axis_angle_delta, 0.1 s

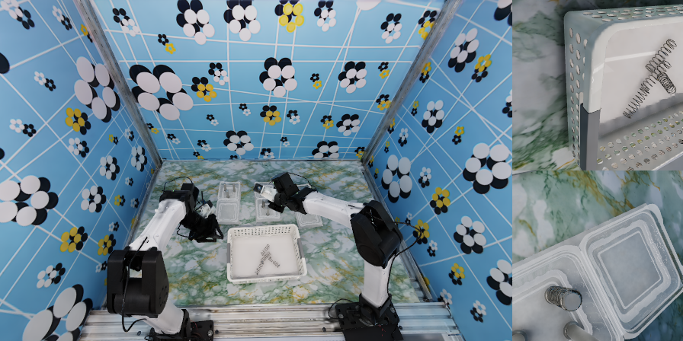R 441 -43 100, 58 27 -77, 78 -47 42, 15. L 264 182 141, -13 -52 -84, 3 -85 52, 30. Camera -74 84 878, 66 -7 -75, -10 -99 1

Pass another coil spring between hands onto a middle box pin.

right position: 0.4 -0.3 -0.2; rotation: 0.60 0.25 -0.76 15.8; gripper: 0.0
left position: 0.0 0.0 0.0; rotation: 0.27 0.30 -0.91 0.1; gripper: 3.0
